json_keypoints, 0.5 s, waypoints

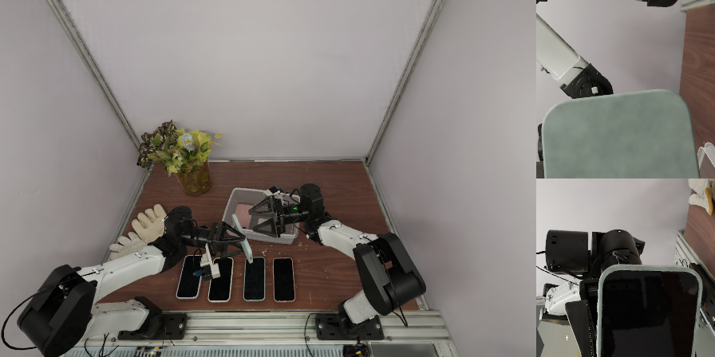R 249 -19 239, -14 99 -7, -2 -7 -100, 94. L 179 22 224, -13 -99 -8, 1 8 -100, 78. Camera -132 -70 871, 66 1 -75, 0 -100 -2
{"right": {"points": [265.5, -137.2, 247.0, 250.1, -14.7, 295.9, 247.4, -22.5, 182.4]}, "left": {"points": [193.9, 140.5, 233.5, 179.4, 25.6, 175.4, 178.1, 18.0, 272.8]}}

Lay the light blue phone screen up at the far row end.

{"right": {"points": [267.8, -134.7, 251.7, 249.4, -13.0, 301.9, 249.0, -19.7, 187.5]}, "left": {"points": [192.5, 142.6, 245.7, 179.5, 24.9, 201.4, 171.4, 23.0, 280.9]}}
